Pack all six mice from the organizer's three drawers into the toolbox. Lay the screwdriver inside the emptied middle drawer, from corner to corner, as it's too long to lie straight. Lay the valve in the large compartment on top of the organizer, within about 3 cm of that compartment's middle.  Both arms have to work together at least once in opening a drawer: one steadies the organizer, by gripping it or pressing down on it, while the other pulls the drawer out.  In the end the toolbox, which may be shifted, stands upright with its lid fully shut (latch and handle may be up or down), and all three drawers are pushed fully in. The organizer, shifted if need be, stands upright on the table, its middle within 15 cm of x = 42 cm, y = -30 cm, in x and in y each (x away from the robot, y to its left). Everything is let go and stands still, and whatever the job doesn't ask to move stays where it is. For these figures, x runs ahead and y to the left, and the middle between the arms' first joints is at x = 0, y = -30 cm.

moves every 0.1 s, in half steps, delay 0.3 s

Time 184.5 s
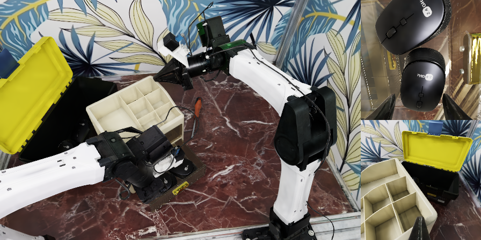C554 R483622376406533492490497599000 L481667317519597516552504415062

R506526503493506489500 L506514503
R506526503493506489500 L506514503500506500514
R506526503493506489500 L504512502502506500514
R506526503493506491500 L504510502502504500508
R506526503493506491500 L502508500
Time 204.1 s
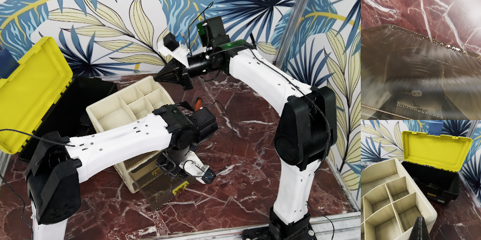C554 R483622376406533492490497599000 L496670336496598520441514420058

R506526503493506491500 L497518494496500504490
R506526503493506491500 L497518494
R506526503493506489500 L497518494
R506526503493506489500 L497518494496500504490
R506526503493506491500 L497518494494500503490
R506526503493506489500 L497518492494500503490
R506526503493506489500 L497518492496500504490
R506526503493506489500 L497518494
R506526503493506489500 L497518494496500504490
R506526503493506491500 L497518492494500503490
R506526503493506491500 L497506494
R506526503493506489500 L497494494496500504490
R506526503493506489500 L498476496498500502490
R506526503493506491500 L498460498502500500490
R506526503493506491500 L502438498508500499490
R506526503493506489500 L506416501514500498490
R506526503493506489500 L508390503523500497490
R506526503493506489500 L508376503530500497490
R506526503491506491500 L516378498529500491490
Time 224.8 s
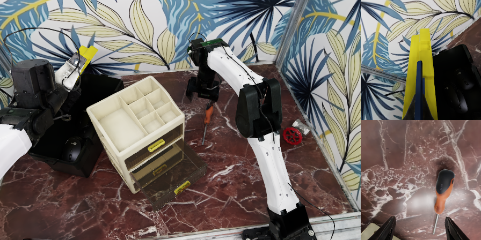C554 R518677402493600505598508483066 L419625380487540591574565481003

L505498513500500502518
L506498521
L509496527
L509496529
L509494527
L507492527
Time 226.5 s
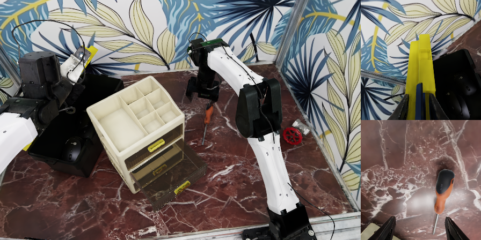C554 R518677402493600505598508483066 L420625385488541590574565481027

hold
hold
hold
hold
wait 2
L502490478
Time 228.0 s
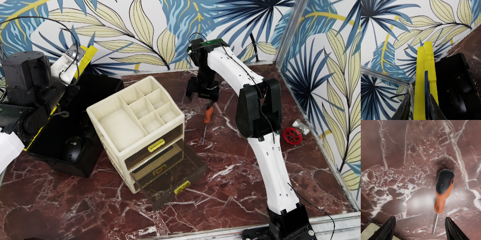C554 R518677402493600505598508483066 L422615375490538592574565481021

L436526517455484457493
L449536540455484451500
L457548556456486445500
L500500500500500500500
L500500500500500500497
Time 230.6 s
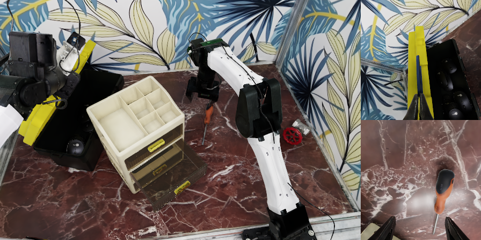C554 R518677402493600505598508483066 L422615376484555582578558477007

L505508491
L503508494
L504492484
L507474473
L508458465
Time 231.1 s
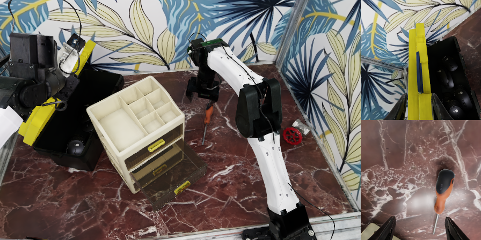C554 R518677402493600505598508483066 L422615374482555581578559477033

L506444462
L503452476
L500470486
L498488496
L498492500
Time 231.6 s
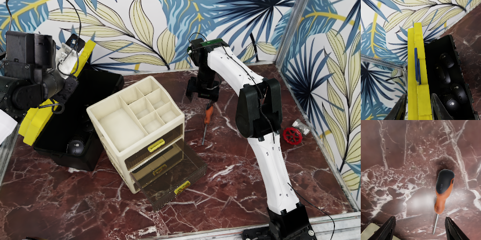C554 R518677402493600505598508483066 L423612369483557581578558476033

L500490502
L500488504
L500488504
L502490504
L502496504
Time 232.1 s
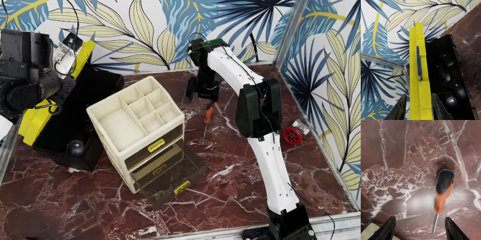C554 R518677402493600505598508483066 L423611367482557580578558476033

L500500504
hold
L502502504
L502502504
L502502504
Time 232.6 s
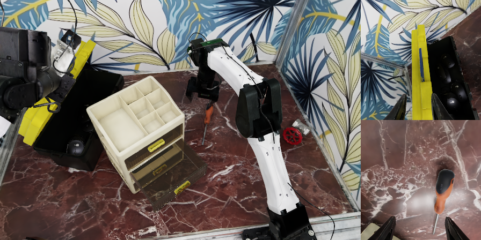C554 R518677402493600505598508483066 L423609367482556581578558477033

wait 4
L480504500492492483493
L462508498484484468493
L440516493474476449486
L433530484463472435490
L444542480459476433488
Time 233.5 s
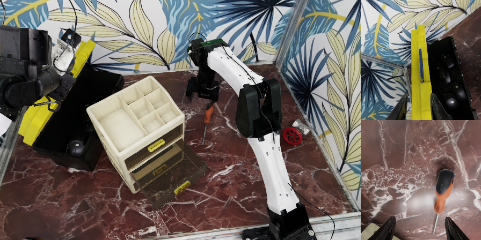C554 R518677402493600505598508483066 L422608368482557580580556478029

L457550475459480433493
L459562473459484433492
L452568476461484433500
L458566479465486436492
L468562482469488440500
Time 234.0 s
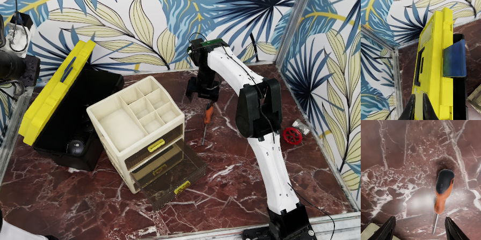C554 R518677402493600505598508483066 L404610369487573567597523493009

L504562480474492447500
L529562479477494453500
L553558476484498466500
L559554477489500475500
L565538479496502485500
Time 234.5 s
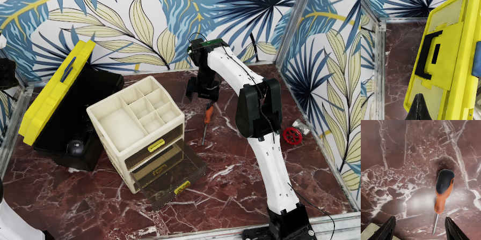C554 R518677402493600505598508483066 L392621368504585552599492506000

L564512483505502491500
L560502485509502495500
L558508483505500494500
L561522481
L563530479497502494500
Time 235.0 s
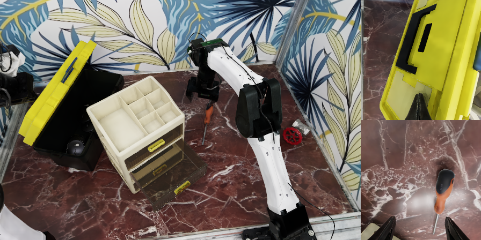C554 R518677402493600505598508483066 L402631365512588546598482509000

L557536478497502494500
L553536480
L546538481
L544540481
L540542482
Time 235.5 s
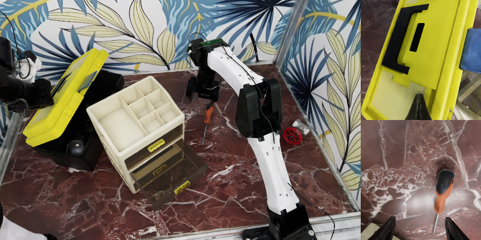C554 R518677402493600505598508483066 L412635363513587547598481507000

L538544482498500498500
L534546484
L530548485
L524548487
L519546488
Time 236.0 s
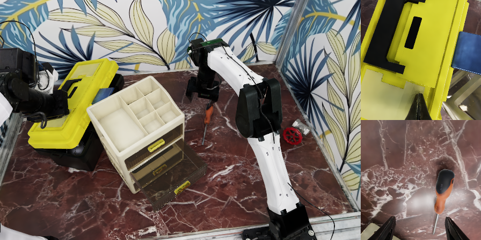C554 R518677402493600505598508483066 L421644361514588546598480507000

L513538489
L507532491
L503518492
L501518488
L502518486
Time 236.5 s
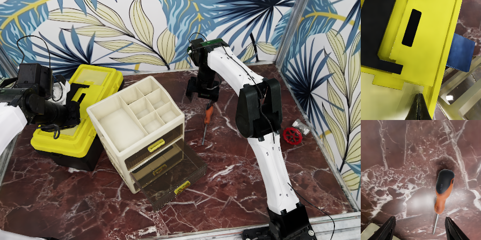C554 R518677402493600505598508483066 L425652361515587546598479507000

L502518484494502501500
L502518482492502501500
L502518482492502501500
L502518482492502501500
L502518482492502501500
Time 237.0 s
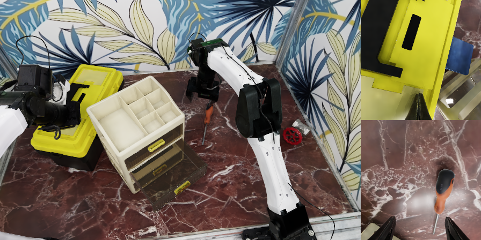C554 R518677402493600505598508483066 L425652362515586549598479507000

L502518484492502501500
L502518484490502499500
L502516484490500499500
L502516486492500499500
L501516488492500501500
L501516488492500501500
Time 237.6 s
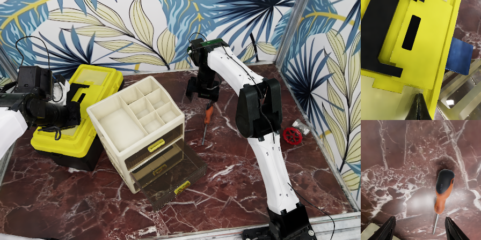C554 R518677402493600505598508483066 L425652362515585550598479507000

L501514488492500499500
L501514488492500499500
L501514488492500499500
L499514488492500499500
L499514488492500499500
L499514488492500501500
L499514488492500501500
R520498484490504499500 L498486484492500499500
R542494469480508500500 L498460480492500499500
R549498459476508499500 L497428477492500499500
R553500458474510499500 L495396487
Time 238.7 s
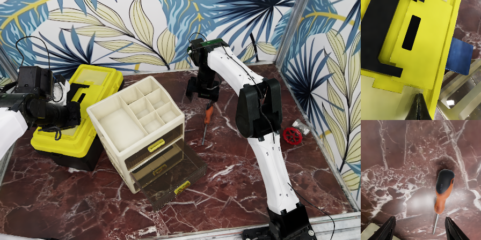C554 R518677402493600505598508483066 L425652362514585550598480507000

R536498468482506498500 L495384506510500499500
R515490478490502501500 L494388513516500500500
R504488484 L496422516514500500500
R501488488 L496448518514500500500
R501488490 L497460524516500500500
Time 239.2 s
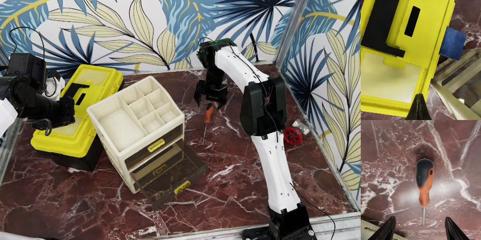C554 R526678397494600493597504476066 L425642355514590540598481509000

R501486492 L497458530520500500500
R501488492 L496456534522500499500
R501492494 L496454538524500499500
R500498496 L498458536522500499500
L499466530518500500500
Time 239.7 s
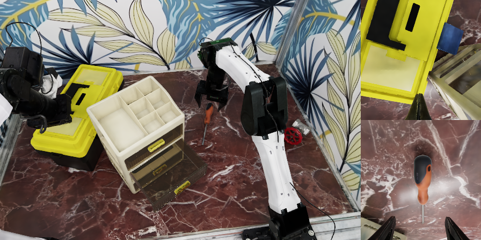C554 R526677396493599492597505476066 L425640352514592537598481510000

L500478520514500500500
L499490512508500499500
L500496504
hold
hold
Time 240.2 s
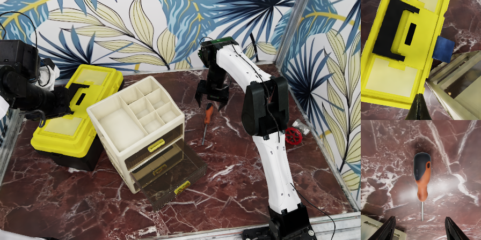C554 R526676395493599492597505476066 L425635357514588545598481507000

L502502496
L500502496
L501502494
L500502496
L500502496
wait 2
R498522504497498494500
R497542508493496489500
R499556508493496489500
R500572504491494489500
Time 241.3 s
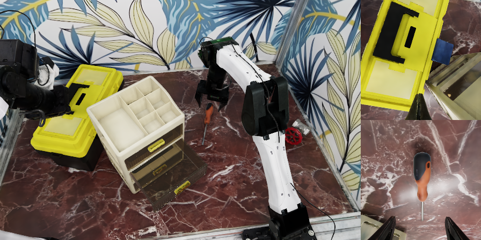C554 R526677395493599492597505477066 L424635357515588546598480507000

R502572496493496491500
R500570500495496493500
R500568502499498494500
R497560508
R497560506
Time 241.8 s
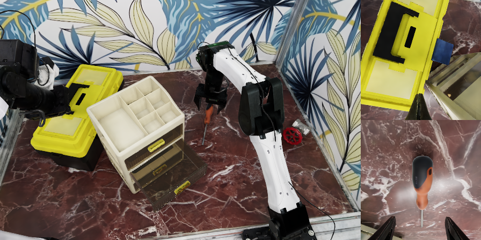C554 R526683395496599488597502478066 L424635357515587546598480507000

R497552510
R497550510
R497550508
R499542506
R499532508
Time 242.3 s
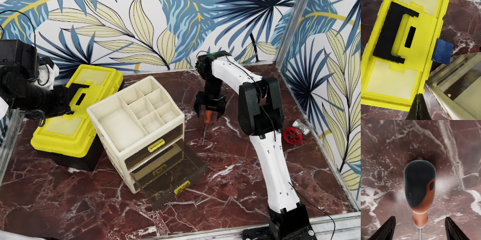C554 R526691395496599487598501478066 L424635357515587546598480507000

R499526506
R500524504
R500524502499498494500
R500524500499498494500
R500524500
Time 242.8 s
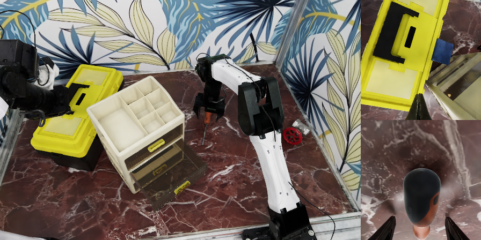C554 R526693395495599489598502478066 L424635357515588546598480507000

R500518502
R502514502
R502514502
R502514502
R502514502
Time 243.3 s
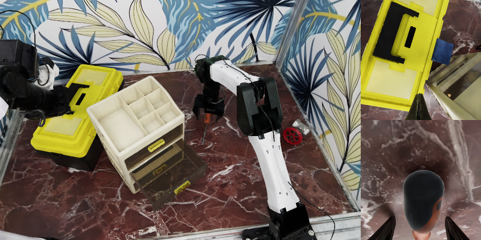C554 R526694395498599489598500479066 L424635357515588546598480507000

R502514500
R502512500
R502512500
R502514500
R502512500
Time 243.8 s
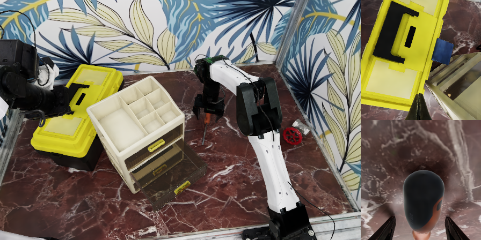C554 R526694395498599488598500479066 L424635357515588546598480507000

R502512500
R502512500498500498460
R502512500498500498460
R504512498498502500460
R505508494496502500473
R505508493496502500478
R505508491496500500479
R505508493496500500479
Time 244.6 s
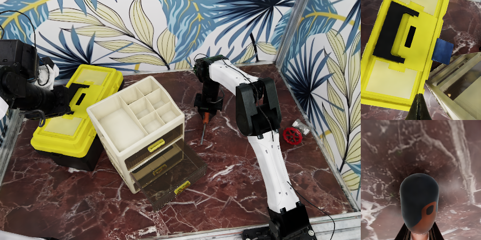C554 R525694396498599490598500479023 L424635357515588546598480507000

R505508493
R507508491
R505508493
R505508493
R505508493
R505508493
R505508493
R505508493
R505508493
R505508493
R505508493
R505508493
R505508493
R507488489
R508468487
R509440475502490504490
R510412463507478511490
R512376431516454520490
R506340414529438531490
R494314411546424541490
R483310416555418547490
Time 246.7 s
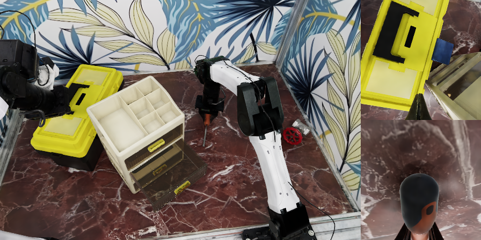C554 R528693390499599486599499488022 L424635357515588546598480507000

R478332411556414543490
R473356402552410536490
R468374394551408532490
R466378391549406530490
R463386397549406526490
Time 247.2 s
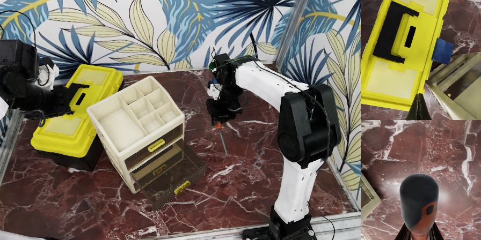C554 R530667369483598504592514535022 L424635357515588546598480507000

R461394401546408523490
R462414407538416516490
R463428415533424514490
R465438421527428511490
R464442423525430511490
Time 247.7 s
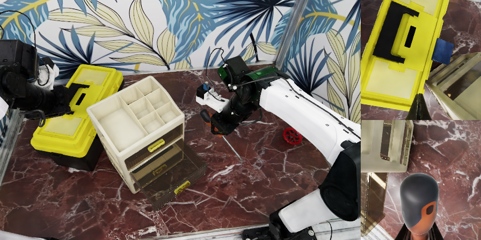C554 R526652353469594515562508578022 L424635357515588546598480507000

R457440423527424511490
R449436420529418511490
R439430419533412514490
R432426422534410516490
R428428425534408518490
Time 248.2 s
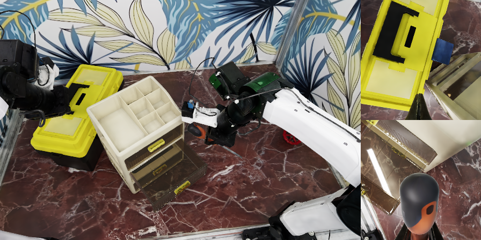C554 R518647341464593512521496598022 L424635357515588546598480507000

R426436427532408516490
R423452433528410515490
R421462435526410517490
R426478443522418523490
R425486449519424528490
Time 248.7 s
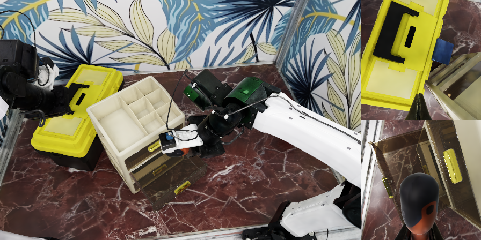C554 R504642329459591505465479591022 L424635357515588546598480507000

R438492465514440532490
R451502472511452531490
R470494478505468527490
R477484475497476524490
R483474472494484519490
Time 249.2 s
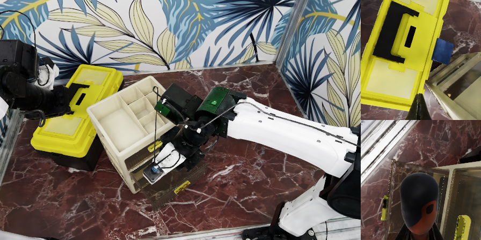C554 R491646322457590496430469564022 L424635357515588546598480507000

R487472470490486519490
R493472471490490517490
R495472471490490515490
R497472477492494513490
R498470484497496512490
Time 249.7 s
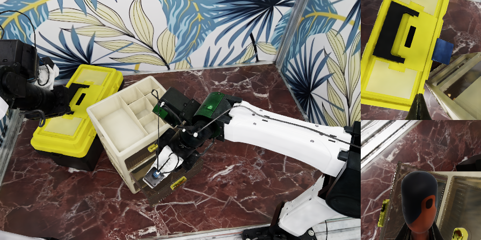C554 R488649323453588495426463556022 L424635357515588546598480507000

R501474490499498510490
R500482496501500506490
R500492500
hold
R500504502
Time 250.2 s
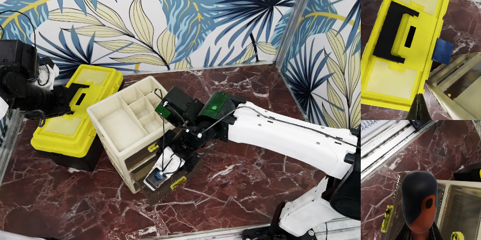C554 R488646319448585490426461555022 L424635357515588546598480507000

R500504502
R500504502
R500504504
R502504504
R502504502
R502504502
R502504502
R502502502
R500502502
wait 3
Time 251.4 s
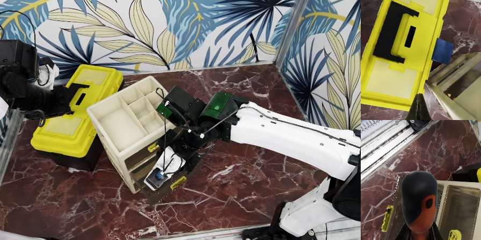C554 R488645319448585490426461555022 L424635357515588546598480507000

R497520506505496494490
R497538512509494489490
R494554517516492486490
R494564521520490484490
R491560523526490487490
